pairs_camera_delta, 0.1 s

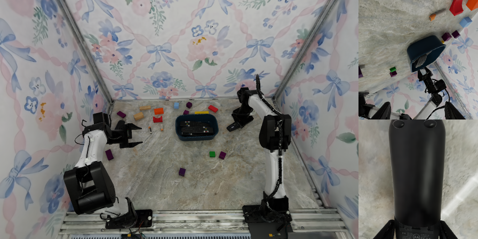R 361 23 1031, 5 56 82, 49 70 -51, 45. L -195 77 832, 70 3 71, -10 -98 15, 62. Camera 882, -2 -61 -80

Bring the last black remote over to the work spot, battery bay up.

R: position x=+2 y=-13 z=-12 rotation rx=+3.6 ry=+15.4 rz=+23.5 grip=-45 | L: position x=+0 y=+0 z=+0 rotation rx=+0.2 ry=+0.0 rz=+0.0 grip=-1
